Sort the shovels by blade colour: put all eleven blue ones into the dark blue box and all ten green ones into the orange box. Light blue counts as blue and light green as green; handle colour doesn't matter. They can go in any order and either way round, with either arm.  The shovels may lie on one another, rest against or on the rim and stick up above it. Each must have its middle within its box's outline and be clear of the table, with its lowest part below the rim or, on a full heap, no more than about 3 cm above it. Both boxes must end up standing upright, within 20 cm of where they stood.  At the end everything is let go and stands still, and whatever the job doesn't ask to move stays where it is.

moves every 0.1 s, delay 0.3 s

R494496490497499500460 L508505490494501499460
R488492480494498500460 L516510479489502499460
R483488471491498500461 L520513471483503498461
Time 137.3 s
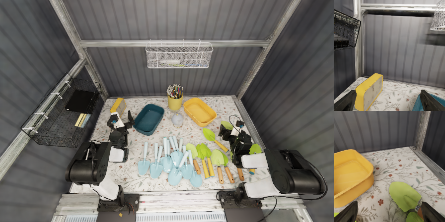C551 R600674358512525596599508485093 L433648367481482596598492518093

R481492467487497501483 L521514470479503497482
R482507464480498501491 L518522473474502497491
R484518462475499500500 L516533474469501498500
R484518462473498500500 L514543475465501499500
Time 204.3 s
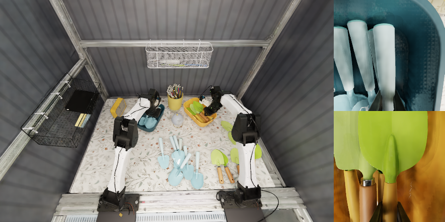C551 R574690393485597520583501556021 L479691390510597523592499461017

R498498502 L500495505503500499490
R498499501 L499495505503500499490
R499498501 L500495505
R500498501 L500495505
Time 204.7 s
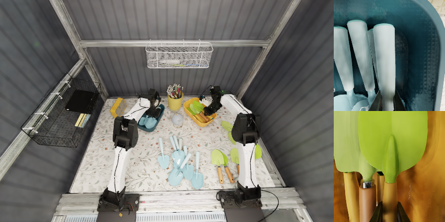C551 R574690394484596522583501556021 L479691390511597523592499461017

L499495505
R500498500 L499496503
L499496502
L500497501
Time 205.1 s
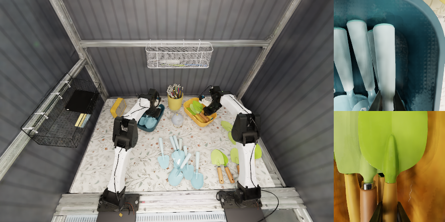C551 R573691394484596522583501556021 L479691390511596524592499461017

L500497500
L500498499
L500498499
L500498499
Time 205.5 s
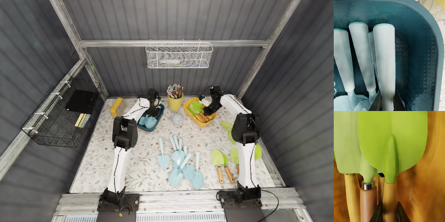C551 R573691394484596522583501556021 L479690391511596526592499461017

hold
L500499498
L500499498
hold
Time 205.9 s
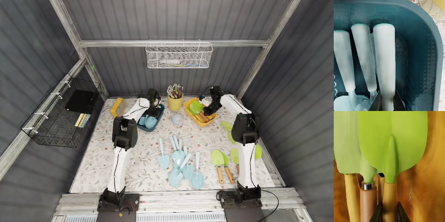C551 R573691394484596522583501556021 L479690391512596526592500461016

hold
hold
hold
R501498500500500500514 L500500498499500500514
R501499500500500500513 L500500498499500500513
R500499500500500500511 L500500498499500500511
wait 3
R501482500 L501490500
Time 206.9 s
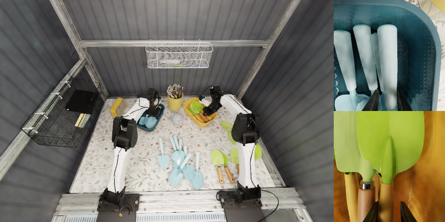C551 R573691394484596522583501556033 L479689391511596526592500461028

R500465499 L501478500
R500454491501502500500 L502467497
R501456480 L503465492500499500500
R501471463496504499500 L504474480498497500500
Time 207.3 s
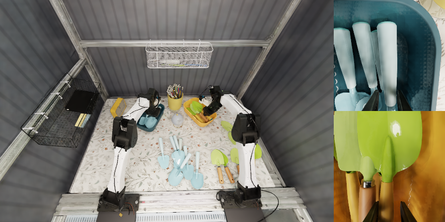C551 R573688394484596522583501556033 L479688391511596526592500461028

R501481455496505499500 L506478474498496500500
R501493452496506499500 L507484471500494500507
R502499456499507499500 L511491469500493500507
R503501463501508498500 L513499470501493500500
